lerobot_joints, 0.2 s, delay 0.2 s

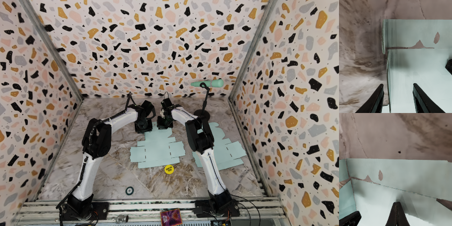R joints 25 139 111 -44 -21 25, 464 -29 15, 13 45 -89, 9 -89 -44, 0. L joints -31 134 110 -56 -1 -39, 425 57 30, 16 -8 -98, 15 -98 11, 40. Camera -142 -67 858, 66 -3 -75, -2 -100 1
{"right_j1.pos": 24.7, "right_j2.pos": 139.5, "right_j3.pos": 111.4, "right_j4.pos": -43.7, "right_j5.pos": -21.4, "right_j6.pos": 24.5, "right_grip.pos": 0, "left_j1.pos": -30.8, "left_j2.pos": 134.2, "left_j3.pos": 110.2, "left_j4.pos": -56.3, "left_j5.pos": -0.8, "left_j6.pos": -39.4, "left_grip.pos": 43}

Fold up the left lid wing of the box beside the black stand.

{"right_j1.pos": 24.9, "right_j2.pos": 140.2, "right_j3.pos": 110.5, "right_j4.pos": -43.8, "right_j5.pos": -20.4, "right_j6.pos": 24.4, "right_grip.pos": 0, "left_j1.pos": -31.1, "left_j2.pos": 133.8, "left_j3.pos": 109.5, "left_j4.pos": -56.3, "left_j5.pos": -1.1, "left_j6.pos": -39.6, "left_grip.pos": 43}
